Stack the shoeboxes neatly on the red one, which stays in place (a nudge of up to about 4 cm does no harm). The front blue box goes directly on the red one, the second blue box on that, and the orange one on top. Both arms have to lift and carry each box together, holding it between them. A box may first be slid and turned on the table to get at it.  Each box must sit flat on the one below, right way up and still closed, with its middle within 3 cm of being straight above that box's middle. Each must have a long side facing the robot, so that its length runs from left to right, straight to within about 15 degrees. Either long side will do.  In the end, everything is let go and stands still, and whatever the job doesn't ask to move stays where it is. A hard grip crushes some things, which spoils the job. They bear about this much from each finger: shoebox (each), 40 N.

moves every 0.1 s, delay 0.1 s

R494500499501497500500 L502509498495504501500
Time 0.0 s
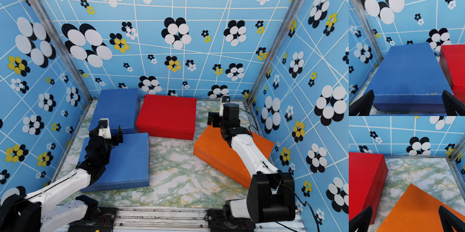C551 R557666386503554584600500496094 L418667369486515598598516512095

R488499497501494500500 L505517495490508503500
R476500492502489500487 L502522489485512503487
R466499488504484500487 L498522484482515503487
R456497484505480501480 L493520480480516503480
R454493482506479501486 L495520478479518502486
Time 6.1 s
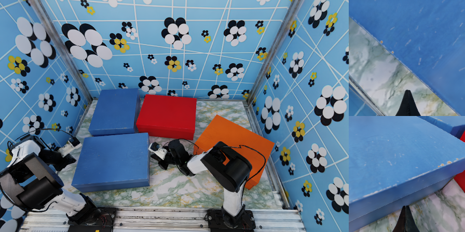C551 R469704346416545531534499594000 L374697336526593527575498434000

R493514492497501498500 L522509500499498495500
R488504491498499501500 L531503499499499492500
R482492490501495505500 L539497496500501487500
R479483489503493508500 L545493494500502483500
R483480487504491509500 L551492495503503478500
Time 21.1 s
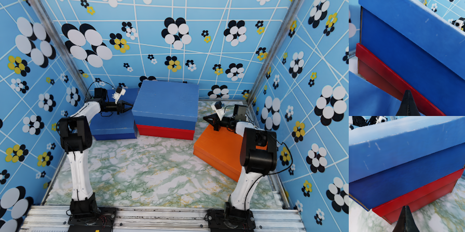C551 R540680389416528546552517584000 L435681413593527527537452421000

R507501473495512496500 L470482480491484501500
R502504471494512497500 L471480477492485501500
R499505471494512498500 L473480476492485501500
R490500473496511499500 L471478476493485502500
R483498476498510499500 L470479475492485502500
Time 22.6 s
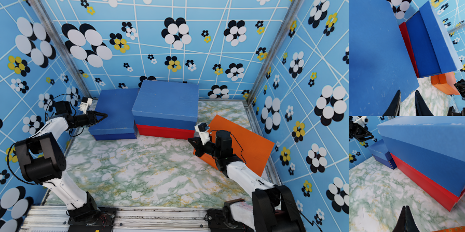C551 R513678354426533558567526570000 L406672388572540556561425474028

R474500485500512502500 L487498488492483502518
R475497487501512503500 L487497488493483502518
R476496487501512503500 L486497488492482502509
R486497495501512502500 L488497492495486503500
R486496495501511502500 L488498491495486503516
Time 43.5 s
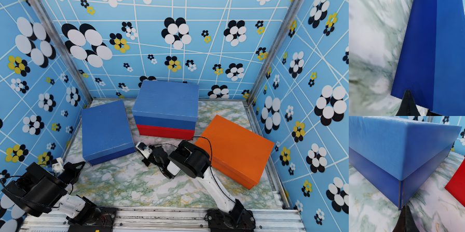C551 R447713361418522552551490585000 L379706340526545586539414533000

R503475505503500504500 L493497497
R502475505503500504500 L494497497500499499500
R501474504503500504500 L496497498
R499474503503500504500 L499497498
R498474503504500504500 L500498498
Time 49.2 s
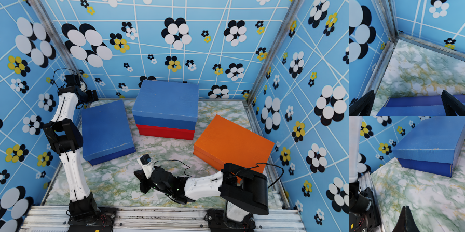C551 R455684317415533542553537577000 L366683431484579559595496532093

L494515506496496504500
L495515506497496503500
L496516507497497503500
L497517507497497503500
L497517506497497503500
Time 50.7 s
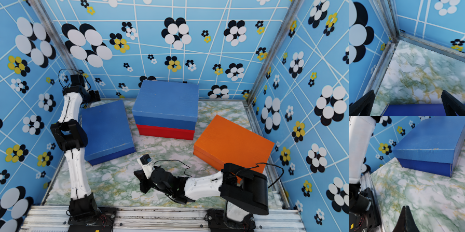C551 R455684317415533542553537577000 L365687435479580557594500534093

L500496500
L501493501
L501492501
L501492501
L501490501
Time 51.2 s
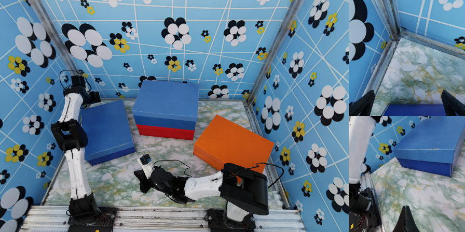C551 R455684317415533542553537577000 L365689435479580556594501535093

L501490501
L501490500
L500491500
L500494500
hold
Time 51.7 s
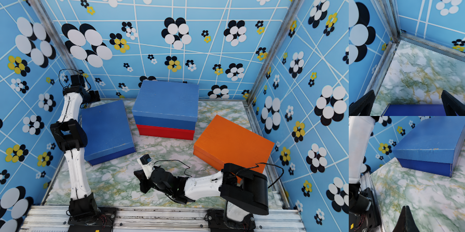C551 R455684317415533542553537577000 L365687435478579557594501535093

hold
hold
L500502503
L499503505502500500500
L498512505
L499528503499500499500
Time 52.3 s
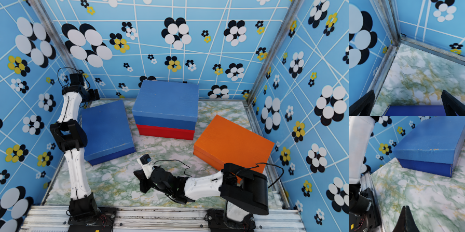C551 R455684317415533542552537577000 L365686436478578559594500535093

L500534498496500498500
L501531496496500498500
L504531486493499497500
L507533476489499496500
L507526476489499496500
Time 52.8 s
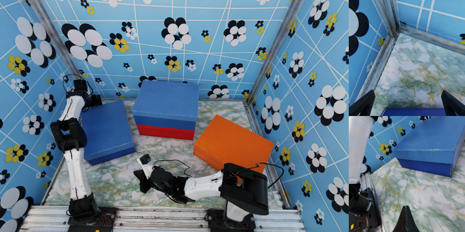C551 R455684317415533542552537577000 L365695434479581555594501535093

L509531465483498494500
L511537455478496492500
L511538454477496491500
L511537444473494489500
L511537436470492488500
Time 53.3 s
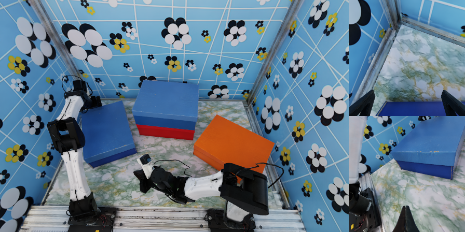C551 R455684317415533542552537577000 L366695428480584551593500537093

L511537439471492488500
L512535433470490486500
L511532428469488485500
L510533435472490486500
L508531435474488487500
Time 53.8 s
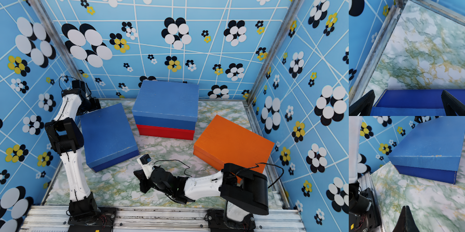C551 R455684317415533542552537577000 L368694416483592536590499544093

L507529436476487487500
L508529431479484488500
L508527429483483490500
L511527426485483491500
L512526431487483492500
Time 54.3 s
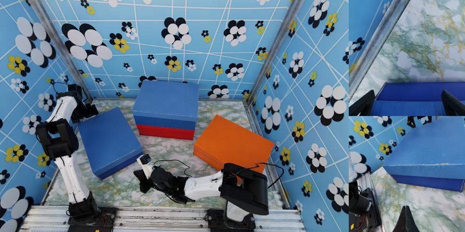C551 R455684317415533542552537577000 L369694401484595527584498555093

L510525448488487493500
L511522451490488494500
L512520450490489495500
L514520444488490494500
L513517446485491493500
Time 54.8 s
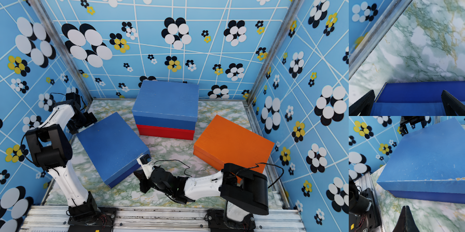C551 R455684317415533542552537577000 L372695385483596523576498565093

L508508460486495494500
L505500468485497494500
L503486474486498494500
L503473479488499495500
L500473489493499497500
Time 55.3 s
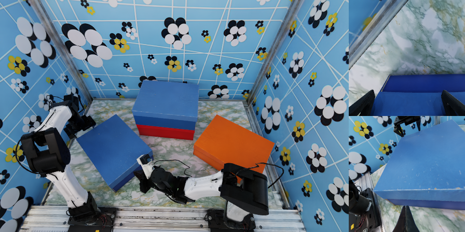C551 R455684317415533542552537577000 L374691378486598516572499569093

L498480494496499498500
L499495492495499498500
L499503490494499498500
L500507490493499497500
L499507490494499498500
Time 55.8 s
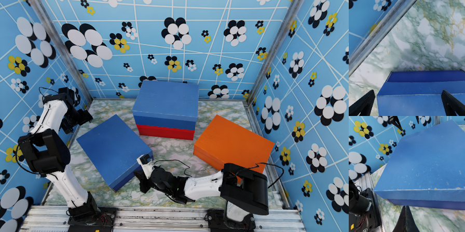C551 R455684317415533542552537577000 L373682379485597518572498569093

L499507492494500498500
L499508492494500498500
L499507493495499498500
L499508496496500498500
L500508498497500499500
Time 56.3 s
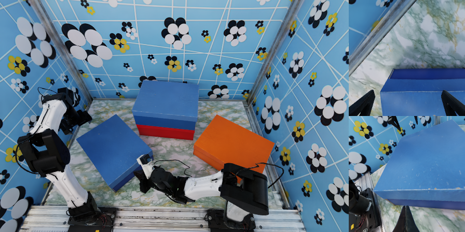C551 R455684317415533542552537577000 L373682377486598515572499570093

L500506500
L500503501
hold
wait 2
R501503502499503499500 L502499504502504499500
R502505505497505498500 L503499507503507499500
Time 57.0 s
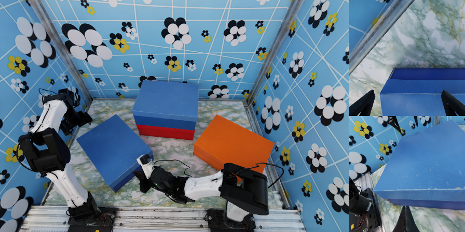C551 R455684317415533542552537577000 L373684376487598513572500569093

R501506509496507498500 L505499510505512498492
R500508513495509497500 L505498512507515498492
R499510515495509496500 L506498512508519497485
R499513516495509495500 L507499510509522497489
R499513513496507494500 L508498508509525496482
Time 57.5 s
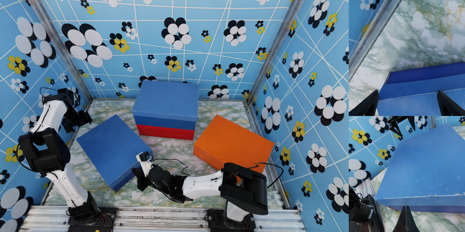C551 R453681319417531546555541572000 L374684379493598518582496558079

R499512510498505495500 L509495508510526496487
R501512507499504495500 L509491509512526496482
R503514506499503495500 L510490508512526496488
R504515505499503495500 L511490507512526496483
R504515505499503495500 L512489507512526496489
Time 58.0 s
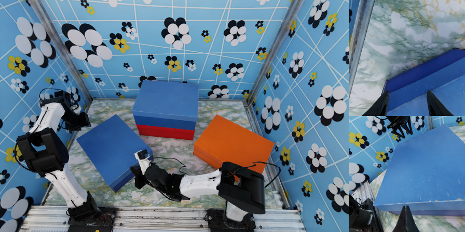C551 R451680321418532548557542570000 L377686381506597525594486531051

R504515505499502495500 L512490506512526496482
R504515505499502495500 L513491505511527495487
R503513504499502495500 L513492505511526495482
R503508504499502497500 L513493505510526494488
R502504503 L513495506510526494484
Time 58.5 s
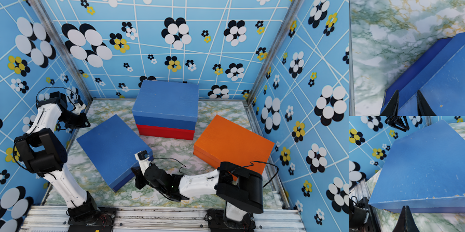C551 R452683321420536548560541569000 L379685383519593531598479501023

R501500502 L513496507510527493490
L513498506509526493492
L513498505509526493500
L513497504509525492494
L513496504509525492500
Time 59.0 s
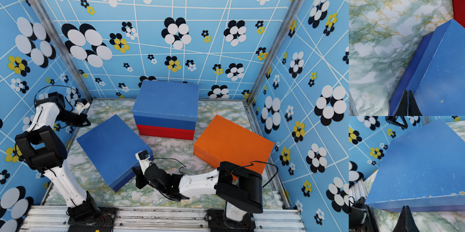C551 R452684322421536549561541568000 L382684385534589531592475470001

L513495504509526492500
L514495503509526492500
L514496502508525491500
L514496501507523491500
L512497501506520492500
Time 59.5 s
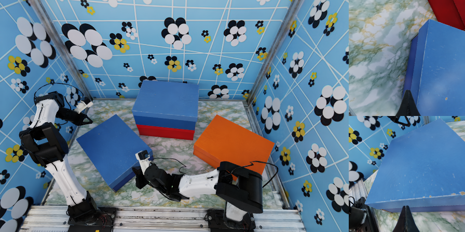C551 R452684322421536549561541568000 L384684388547584527578475442000

L511497500505516493500
L508497500504511494500
L505498502502506495500
L504498502501503496500
L504498500501501496500
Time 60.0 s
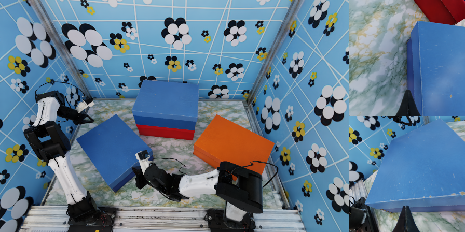C551 R452684322421536549561541568000 L384684390553581524566477429000

L505498498500500495500
L505498498500500495500
L505498498500500495500
L506498498500500495500
L505499498500500496500
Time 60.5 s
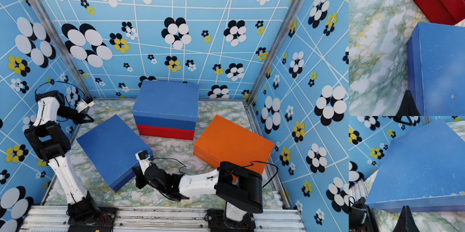C551 R452684322421536549561541568000 L384684390554581524566477428000

L504500498499500497500
L503501498
L501501498
hold
hold
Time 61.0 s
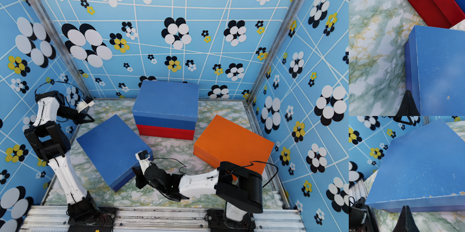C551 R452684322421536549561541568000 L385684390556579524565475428000

hold
hold
R497499501501500504500 L499504503501500501500
R495498502502500507500 L498506506503500502500
R495514502502500508500 L497512507504500502500
R498532501502500506500 L497515508504500502500
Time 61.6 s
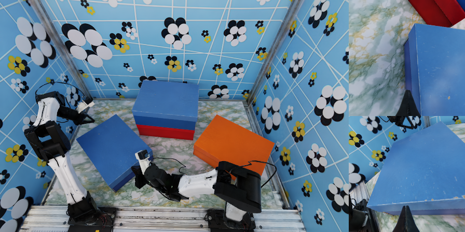C551 R451683322419532550559542569000 L385685390557579523565474429000

R502535499501500503500 L497511508505500503500
R504537498 L496510509505500503500
R503531498501500502500 L497512508505500503500
R503528498 L497510508505500503500
R505536498499499499500 L498514506504500502500
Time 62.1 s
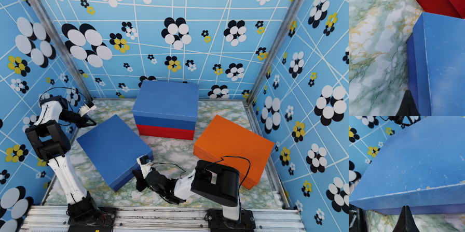C551 R450697323419531550559543569000 L385693390557579523565474429000

R506537497499499497500 L499516506504499502500
R503532500499499496500 L504513500503499502500
R501528502498499495500 L508507496502499501500
R497511509500500499500 L515495489500500499500
R492497514502502503500 L520483485498500497500
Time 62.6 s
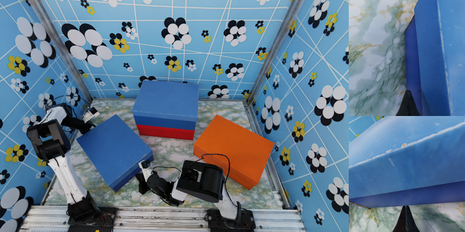C551 R450709324421536550562541567000 L387704386559579519565468431000

R492486515503503506500 L526477479495501494500
R493480515504504508500 L534478473489502490500
R491478513504502509500 L535481474489502489500
R489476512504500509500 L535484475489503488500
R494476510504497509500 L533483472493502487500
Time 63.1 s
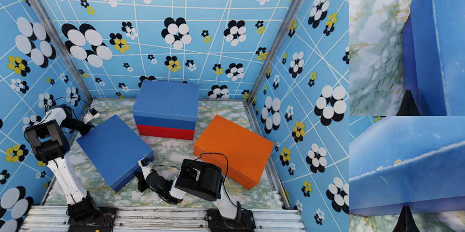C551 R450709326421535551562541567000 L388702385558579521564471429000

R499475509503494509500 L532482468495501486500
R507475508503492509500 L533481459496499484500
R515474507503491508500 L537479453495498481500
R522475508503491506500 L540480450495498480500
R524475507503490506500 L542480452497499479500
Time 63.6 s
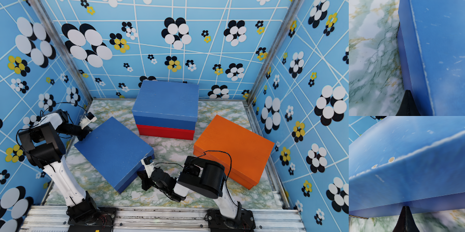C551 R454709326417536543555544570000 L387702378559576527565476428000

R526476507503491505500 L543480451498500480500
R527477508504491504500 L544480450499501480500
R527478508504491504500 L546481451501502481500
R527479507504490504500 L547481452502502482500
R528482506503490503500 L547483454504503483500
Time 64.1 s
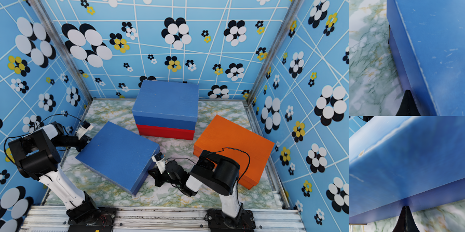C551 R468709328415541533550547573000 L391701364564568535566474430000

R529484505502490502500 L547486455505504485500
R530489502501491501500 L543495460506504488500
R531494499499491500500 L538502464507504492500
R519494494500490500500 L531500476506504493500
R518493490500489501500 L532503478508504493500
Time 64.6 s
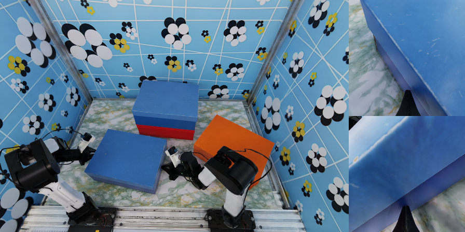C551 R484710335417546531552549570000 L400703349569561540564475427000

R520494488499489501500 L534507478509504493500
R518495487499490501500 L531505480508503493500
R518496487498491501500 L531503482507504494500
R515496485498492501500 L528503485506505495500
R515496485498492501500 L529504483505506495500
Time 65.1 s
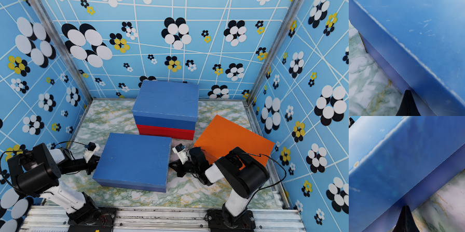C551 R494710337417548528552550569000 L409707341573552543561477424000

R513497484498493502500 L527504484503506495500
R508497484498492502500 L522502487503505497500
R505497484499493502500 L519501488501504497500
R503496486500494502500 L518500488499504497500
R502495487500495503500 L517500488497504497500
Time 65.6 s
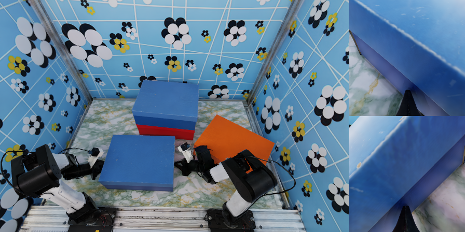C551 R499709338418549529554550567000 L415709337577548543558478421000

R502495488500495503500 L517499487496504497500
R502495489500495503500 L517500486496504497500
R501494489501496503500 L517500486495504497500
R500495488501495503500 L516499486495504498500
R498495487501495503500 L514499489496503498500
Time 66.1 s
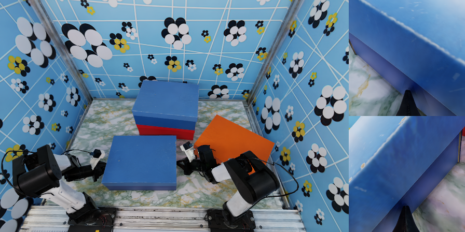C551 R502709340419549532556550566000 L417710336578547541556476421000

R497495487501494503500 L512498490496503498500
R496495486501494503500 L511498491496503498500
R495495486501494503500 L510498491496503498500
R495495486501494503500 L510498491496503498500
R495495486501494503500 L510498491496503498500
R495495488501494503500 L510498492496502498500
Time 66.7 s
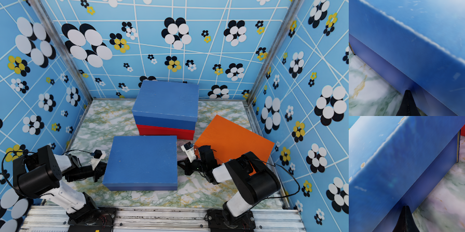C551 R503709339419549532556550565000 L418710335579547540555475420000

R494495490501494503500 L509498492497502498500
R493495492501494503500 L508498493497502498500
R493495492500494502500 L508498493497502498500
R493495492500494503500 L508498493497502498500
R489489489502491505500 L513493491496501494500
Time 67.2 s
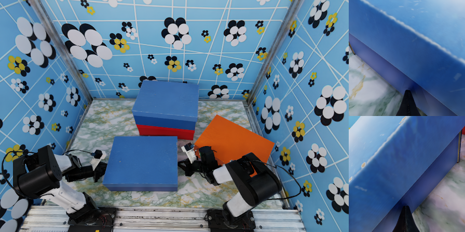C551 R503709338419549532556550566000 L419710335579547540555475420000

R484483486503488508500 L517488489494501489500
R478476482504484511500 L523484485492501485500
R473469479506480514500 L530479482490501480500
R473471478504480513500 L530479481490501480500
R473473477503480512500 L531480480489501480500
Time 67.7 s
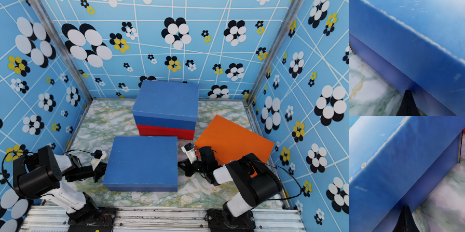C551 R503709338419549532556550566000 L419710335579548540555475420000

R473471477502480512500 L531475480489502480500
R474469477502481511500 L531471480489502479500
R473460478503481512500 L530464481490501479500
R472451480504480513500 L530458482490501479500
R471450483506480514500 L529461484492501480500
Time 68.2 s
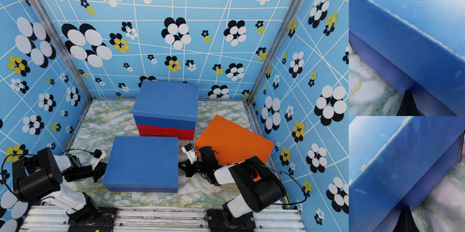C551 R503707336419550530556551565000 L419706334579547539555473421000

R470452486507481514500 L528467486492501480500
R470456487508481514500 L527474486492502480500
R470457487509481514500 L527476486492502480500
R469455489510481515500 L527476487494502481500
R469455490510482515500 L527477487494502481500
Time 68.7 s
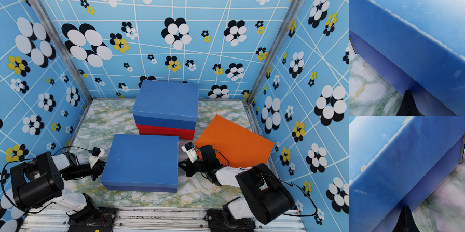C551 R503704336418549530555552566000 L419703334579548540556474421000

R470457490510482515500 L527478486494502481500
R470457490510482515500 L527478486494502481500
R470457490510482515500 L527478486494502481500
R470457490510482515500 L527478486494502481500
R470457490510482515500 L527478486494502481500
R470457490510482515500 L527478486494502481500
R470458490510482514500 L527478486494502481500
R471458487507482514500 L529473484492502480500
R472458485504482513500 L530467482490501478500
R474450482502482513500 L530457483489501477500
R475443481501482513500 L530448484488500476500
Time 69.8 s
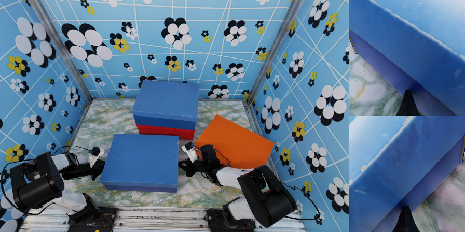C551 R503702335418550529555552565000 L419702334579547539555473421000

R479434479501483514500 L532440487489500475500
R483430478501483514500 L534435489490501475500
R489429478501484514500 L539433490491502475500
R494430478501485514500 L542433490492503475500
R498431478501486514500 L545433490493504476500
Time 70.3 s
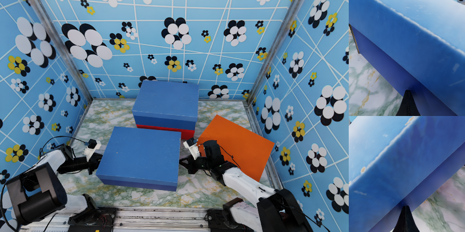C551 R505689333417548528553554565000 L421687336580545539554473421000

R501432476501486514500 L546432490494506476500
R502431476501486514500 L547430490495508476500
R503431475500486514500 L547428489496509476500
R503431475500486514500 L547427487496511477500
R496447475500484513500 L540440486497510478500
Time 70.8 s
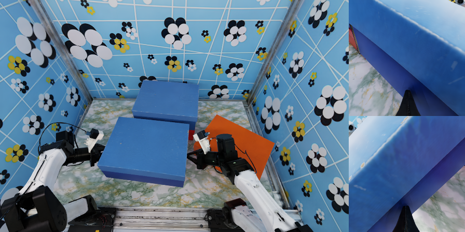C551 R513671332416544533554557562000 L430671338582543537551471419000

R496449474500484513500 L540439485498512478500
R498449472499485513500 L542437484499513479500
R496454475500485513500 L539441483502514481500
R497447475502486514500 L540435482504515482500
R497446476501486514500 L541434482505516483500
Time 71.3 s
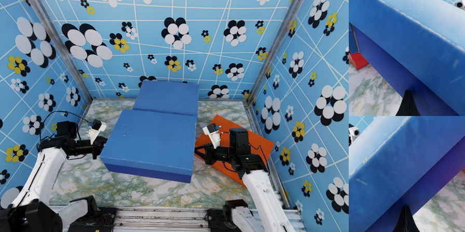C551 R520656331416541535554558561000 L436658340585540534548466420000

R502440480501488515500 L545429482506518484500
R495451480502486514500 L538439481507517485500
R492457487502485514500 L535443486507517486500
R491465495500486513500 L535446492508518486500
R491467511500487513500 L537447501509519486500
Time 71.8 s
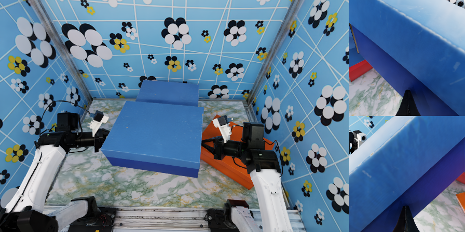C551 R526643332417537541555555562000 L442648342587538531544464418000

R488469519501487513500 L535450508511519485500
R484475511501485513500 L531455504511518485500
R480479513501484513500 L531458508511519485500
R478479515501484514500 L532458512512519485500
R477479512501483513500 L531457509513519485500
